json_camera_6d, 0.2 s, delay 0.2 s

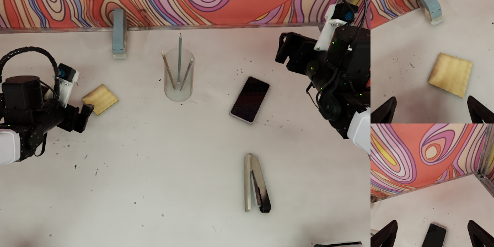R 263 -178 661, -3 -65 76, 95 21 22, 92. L -290 -58 766, 17 -36 92, 91 41 -1, 92. Camera 723, 4 -47 -88
{"right": {"position": [0.263, -0.178, 0.661], "rotation": [0.296, -0.736, -0.609, 0.954, 0.206, 0.216], "gripper": 0.092}, "left": {"position": [-0.290, -0.058, 0.766], "rotation": [0.367, -0.840, -0.400, 0.914, 0.405, -0.010], "gripper": 0.092}}

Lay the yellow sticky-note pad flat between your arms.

{"right": {"position": [0.263, -0.178, 0.661], "rotation": [0.296, -0.736, -0.609, 0.954, 0.206, 0.216], "gripper": 0.092}, "left": {"position": [-0.242, -0.095, 0.787], "rotation": [0.540, -0.705, -0.460, 0.687, 0.685, -0.244], "gripper": 0.092}}
